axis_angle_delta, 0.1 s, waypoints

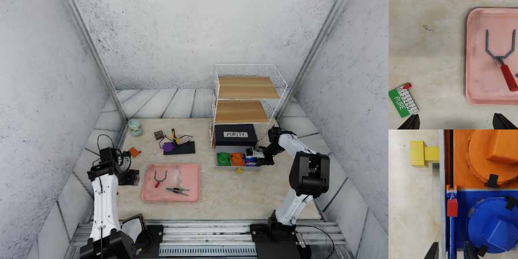R 330 -298 73, 1 31 -95, 100 -5 -1, 25. L 198 363 157, 32 -1 -95, 0 -100 1, 72. Camera -135 56 890, 66 0 -75, -1 -100 0

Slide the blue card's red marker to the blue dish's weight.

right position: 0.2 1.6 0.6; rotation: -0.63 -0.08 0.77 0.4; gripper: 2.6
left position: 0.1 0.0 0.0; rotation: 0.77 0.05 -0.64 0.2; gripper: 7.2
